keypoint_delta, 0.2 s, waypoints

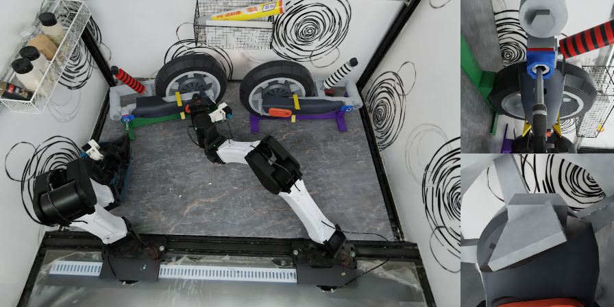R -127 739 636, -24 2 97, 0 100 -2, 56. L -361 741 474, 28 3 96, 2 -100 3, 10. Camera 886, 0 87 49, 100 0 0

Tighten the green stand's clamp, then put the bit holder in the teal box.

R498502499503540500503458502 L499493505500522499497502498
